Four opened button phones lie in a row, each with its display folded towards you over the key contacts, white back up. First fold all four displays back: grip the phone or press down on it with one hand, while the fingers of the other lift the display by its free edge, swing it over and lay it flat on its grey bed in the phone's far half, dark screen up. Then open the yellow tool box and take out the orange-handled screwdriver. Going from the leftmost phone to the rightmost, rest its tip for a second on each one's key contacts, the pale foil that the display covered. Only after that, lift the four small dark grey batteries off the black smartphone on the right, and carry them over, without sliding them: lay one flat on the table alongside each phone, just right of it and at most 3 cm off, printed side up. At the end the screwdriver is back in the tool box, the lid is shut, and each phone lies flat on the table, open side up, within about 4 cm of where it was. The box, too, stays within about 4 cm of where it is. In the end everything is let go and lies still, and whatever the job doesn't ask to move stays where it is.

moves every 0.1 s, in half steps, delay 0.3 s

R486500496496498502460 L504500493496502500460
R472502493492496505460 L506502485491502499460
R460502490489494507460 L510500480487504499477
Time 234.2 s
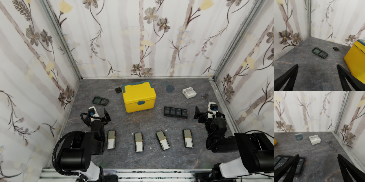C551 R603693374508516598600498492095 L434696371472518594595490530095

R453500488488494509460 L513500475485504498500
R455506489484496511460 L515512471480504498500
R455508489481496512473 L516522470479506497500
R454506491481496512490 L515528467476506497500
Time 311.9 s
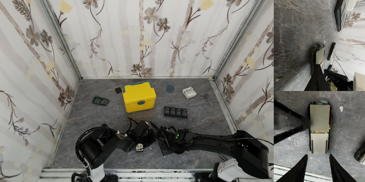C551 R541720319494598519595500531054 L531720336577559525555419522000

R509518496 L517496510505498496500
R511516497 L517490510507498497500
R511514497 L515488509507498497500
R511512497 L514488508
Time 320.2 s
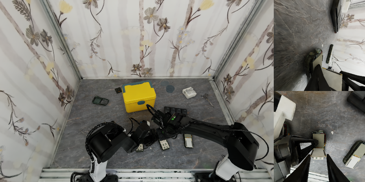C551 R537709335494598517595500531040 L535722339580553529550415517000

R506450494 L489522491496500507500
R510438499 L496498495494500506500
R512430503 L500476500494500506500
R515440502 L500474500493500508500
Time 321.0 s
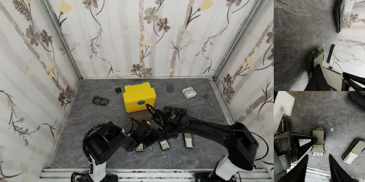C551 R538707333496599513595499532051 L534722338577557527554418520000

R521480473502500508500 L508476507506500494500
R512482479502500508460 L508476507506500494500
R508484484503502511460 L508476507506500494500
R503484483504502512479 L509476508506500494500
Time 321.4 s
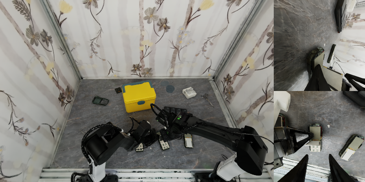C551 R542705331494599513595501532051 L534722338577559526555419521000

R500482488506502510500 L511478509507500492500
R494482490504502512500 L509480508506500494500
R489482491505502515500 L510480511507500492500
R491482492504504512500 L510480511506500494500
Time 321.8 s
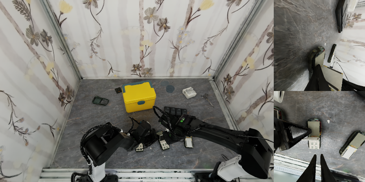C551 R544706327493599511595503532011 L533722338576560525556420522000

R493480496506504510500 L511480509506500494500
R493476500507504509500 L511480509506500494500
R496478500505504508500 L509482508506500494500
R497478498505504508500 L508482510506500494500
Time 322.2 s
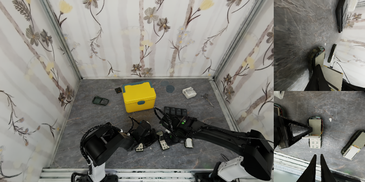C551 R544707326490599511594506532011 L533722338576560525556420522000

R498478499505504508500 L508482510506500494500
R498480499504502505500 L509482508506500494500
R500488500 L509482508506500494500
L509484508506500494500
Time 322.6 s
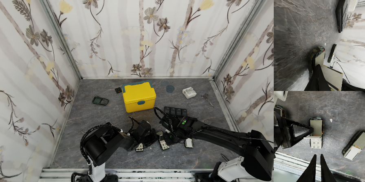C551 R543706326488599512595508532011 L533722338576560525556420522000

L508486507505500496500
L506490506
L504492505
L502496504
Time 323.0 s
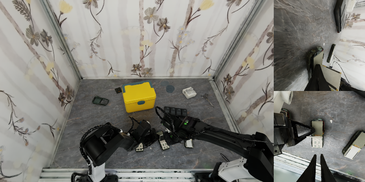C551 R543704326486598513595509531011 L534721338577559526555419521000

L502496501
hold
hold
hold
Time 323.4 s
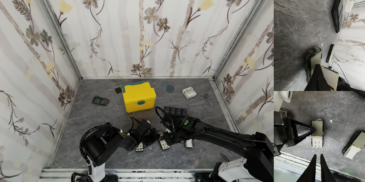C551 R543704326486598513595509531011 L534720339577558527554418520000

R498498503
R490504501500500507500 L498484499
R483508497500500512500 L497468498
R482512494498500515500 L475458487
R485514494498502515500 L453462477
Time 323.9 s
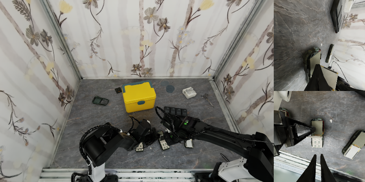C551 R543704326486598513595509531011 L534719339577557527554418520000

R489512491496502514500 L427490463494498506500
R489508496498502515500 L409522450487498511500
R490508497498502515500 L429546432483498513500
R495510497497502512500 L457550421484496511500
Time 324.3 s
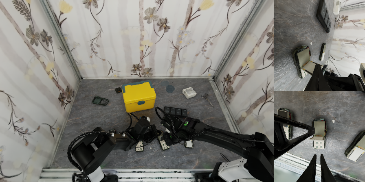C551 R542706326483598513594513531011 L533707339580551531549414515000

R497512498498502511500 L494544413488494509500
R497512498498500508500 L514540410489492507500
R498510499499502506500 L513530443491488504500
R500506500499502506500 L514524480493484503500
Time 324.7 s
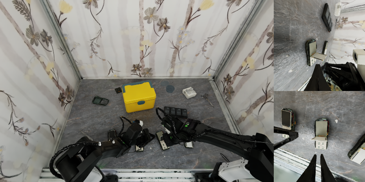C551 R540706325479597512593517531011 L524708331578554531551416517000

R503506499 L520526502493482503500
R504508498 L526532511492486505500
R503506499 L531532514493492503500
R503504499 L525524520495492501500
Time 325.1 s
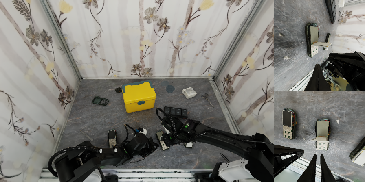C551 R540707325477597512593518532011 L529710321578555530552416519000

L516520512496494502500
L512522507496496502500
L510526503495496504500
L511532502493496503500
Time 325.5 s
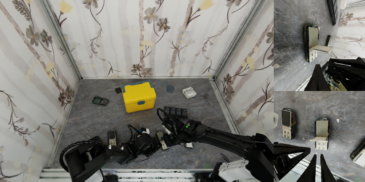C551 R540708325476596512593519531011 L533712323577555532551417521000

L511532502492496505500
L511532502493498503500
L511530502495498504500
L505528499495498504500
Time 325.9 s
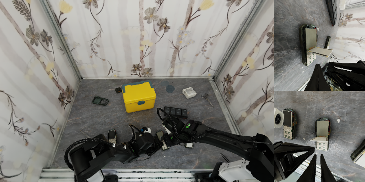C551 R540708325475596512593520531011 L536713325577555533551417521000

L502524497495498504500
L499522497495498504500
L498522496493498503500
L496524495492498505500
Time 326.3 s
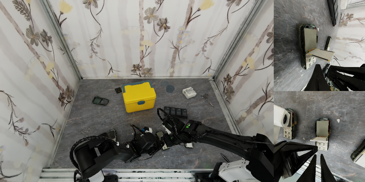C551 R540708325475596512593520531011 L537714325577555533551417521000

L496526495492498505500
L496522495494498506500
L498514496
L499506497
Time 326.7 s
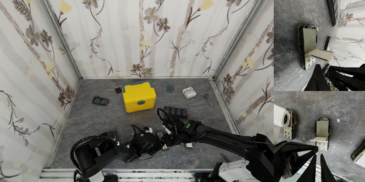C551 R540708325475596512593520531011 L538715325577555533551417521000

L498504499
L497504501
L496506500
L496506500
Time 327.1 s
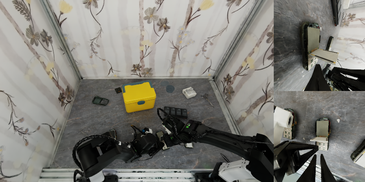C551 R540708325475596512593520531011 L538716325576556532552417523000

L497504498
L498504499
hold
hold
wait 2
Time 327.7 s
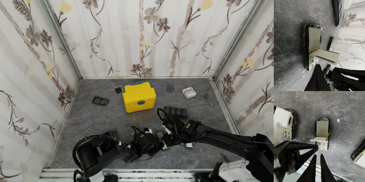C551 R540708325475596512593520531011 L537717325575557532552418523000

L503508502
L506518501
R500506500 L505530503
R500512500 L505532503
R500516500 L505522503504500493500
R496516502 L497528498
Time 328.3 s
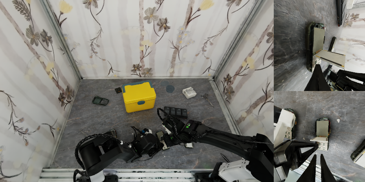C551 R540708325475596512593520531011 L537720325574560531554420525000

R493512508 L490528494
R492510509 L485528491
R491508511 L479528488496500507500
R491510511 L479528488495500509500
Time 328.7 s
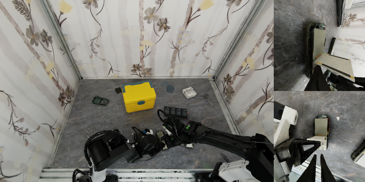C551 R541710324476596511593520530011 L540722326577555533550416522000

R491510511 L479528488495500509500
R489510514 L479528488495500509500
R488508521 L481526489495500509500
R485504526 L483526490494500510500
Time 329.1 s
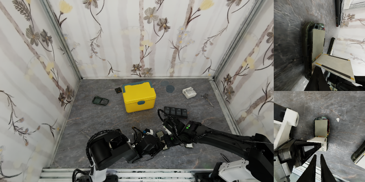C551 R541710325475596512593520530011 L540722326578553534549415522000

R479500534 L485526491494500510500
R473494542502494504500 L486526492494500510500
R471494545504494505500 L488522493495500509500
R471498545504494505500 L488522493495500509500
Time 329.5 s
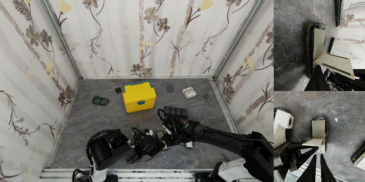C551 R542712326477597511594519528011 L539722326578552534548415521000

R472504544503492502500 L488522493495500509500
R472508546503492502500 L488522493495500509500
R474518547504494505500 L488522493495500509500
R478526548504494505500 L488520493495500509500
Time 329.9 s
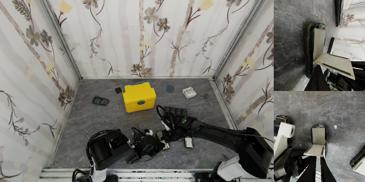C551 R540712331477597511594519527011 L539722326578552534548415521000

R481534544504494505500 L488520493495500509500
R479538543504492505500 L488520493495500509500
R476540537506492506500 L488520493495500509500
R475540530506492506500 L488520493495500509500
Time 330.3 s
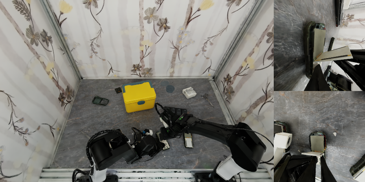C551 R539716337477597510594519527011 L539722326578552534548415521000

R478534522507494504500 L488520493495500509500
R483530513505494503500 L490520494495500509500
R487532511503494502500 L490520494495500509500
R490534508 L488520493495500509500
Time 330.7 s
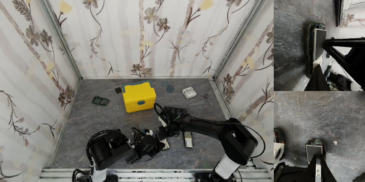C551 R538721341477597511594520528011 L539722326578552534548415521000

R491530507 L494496499495500509500
R491526507 L500472504495500509500
R491500507 L501474503496500507500
R492478505 L502476504
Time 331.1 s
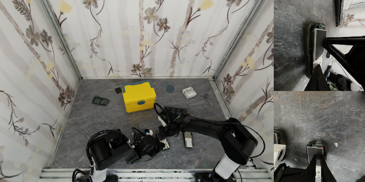C551 R537721341475596512594521528011 L539722326578553534548415521000

R492474505 L509474508
R491460504 L511474509503500495500
R492452502 L511474509503500495500
R493448500503496502500 L511474509504500493500
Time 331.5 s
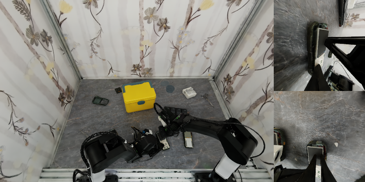C551 R537720341476596511594520528011 L538722325575558532553419524000

R492452502503496502500 L511474509504500493500
R492462498 L512476507505500491500
R492472493 L515476506505500491500
R493474491 L514476508505500491500
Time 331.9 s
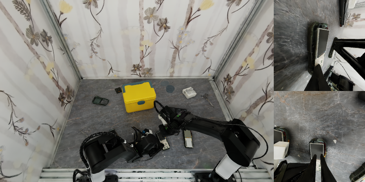C551 R537716341476597511594520528011 L538722325574559532554420525000

R492472490 L514476508505500491500
R491474488503496502500 L512478507505500491500
R489474487 L512480507505500491500
R490480489 L512480507504500493500
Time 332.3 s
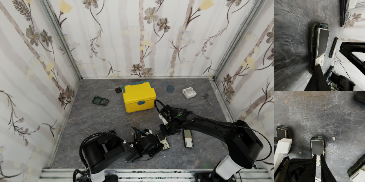C551 R538713340476597510594520528011 L537722325573560531555420525000

R490486494 L512480507504500493500
R490490497 L512480507504500493500
R491490499 L512480507504500493500
R491490499 L512482507504500493500
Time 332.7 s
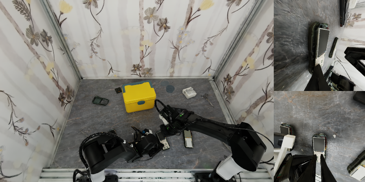C551 R538711338476596510593520529011 L537722325573560531555420525000

R491490499 L510482506504500493500
R490490501 L510482506504500493500
R492490505 L509484505504500493500
R494492506 L509486505504500493500
R496494507 L507488504503500495500
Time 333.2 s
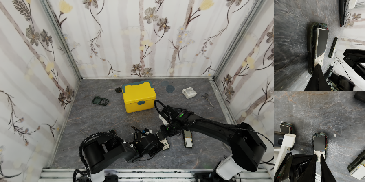C551 R538710337476597510593520530011 L538721325574560532555420525000

R498496503 L505490503
L503494502
hold
hold
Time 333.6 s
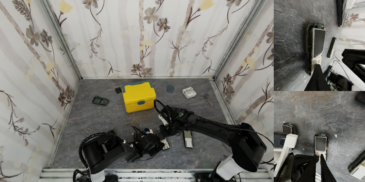C551 R537710338475596510593521530011 L539720326575558532553419524000

hold
hold
R499484502 L491488499
R499470502 L482472499
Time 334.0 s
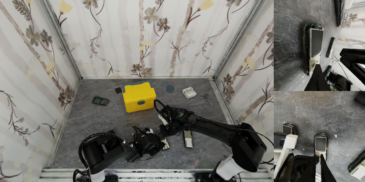C551 R537709338475596511593520530011 L539719326575557533552418523000

R516468493501504498540 L487472499499504502500
R535476484500508496540 L491490499497506505500
R563490468497514489525 L494516499494508510500
R585502460495520485500 L498522496493508512500
R587514459493520484500 L498520496494508510500
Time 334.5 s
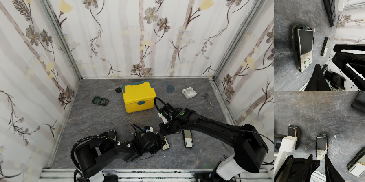C551 R536704339474596513593521530040 L539712327578553534548415521000

R591518457492522481500 L499520497495510509500
R595520459495524481500 L501520498495510509500
R597522458493524480500 L503520499495510509500
R600530457493526480500 L506520501497512510500
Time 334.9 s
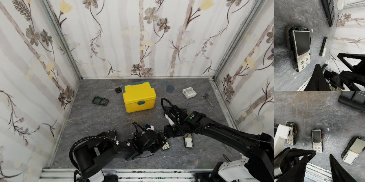C551 R545700334477596517595519524054 L540711328578553532549416521000

R599538459493528480500 L506524501496512511500
R596546460493528480500 L504528500493512512500
R591560461493528480500 L507528500493512512500
R583570466495526481500 L507528500493514512500
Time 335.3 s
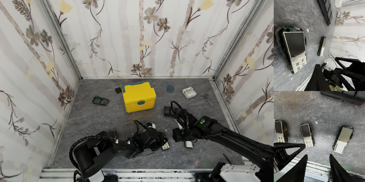C551 R557700328484597519598513514054 L542708329580552530549415518000

R566568472495522481500 L505530499494514510500
R551558481498520485500 L507530500494514510500
R540548491502518489500 L512532503494516510500
R531536495501514494500 L519530504494518510500
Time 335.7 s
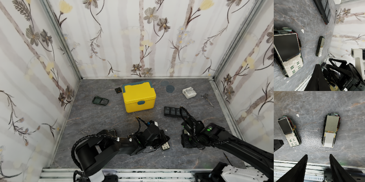C551 R570707322494598519600505502054 L545707331581553527550415516000

R523526497499510495500 L519528507494520510500
R514516499499506495500 L519530504494520510500
R513516498499504495500 L517532503493520512500
R514516497497504493500 L518536501493520512500
